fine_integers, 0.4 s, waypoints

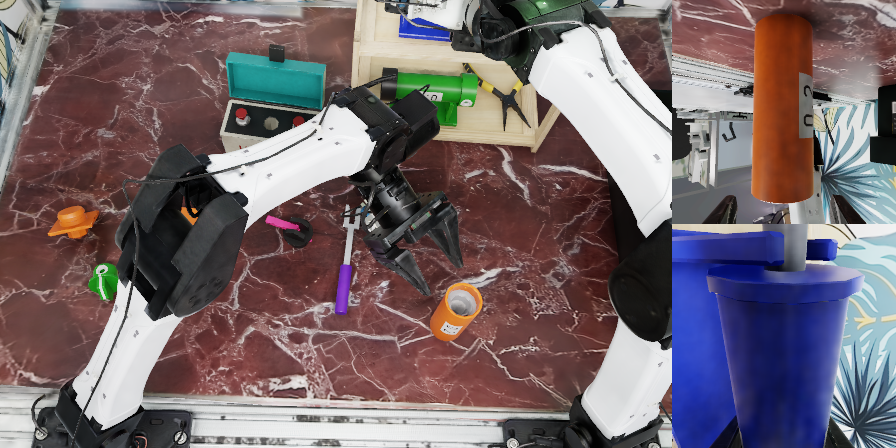R 517 -151 263, 79 -8 -60, 60 -5 80, 39. L 196 -110 125, -65 -57 -50, 67 -75 -1, 54. Camera -49 19 822, 41 0 -91, 2 -100 1
51674,-15097,26298,17275,15798,7793,3875,19646,-10959,12532,22927,8808,-13258,5441

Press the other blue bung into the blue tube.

51474,-15101,26298,17275,15798,7793,6190,17192,-13015,11032,23253,7982,-13517,6768
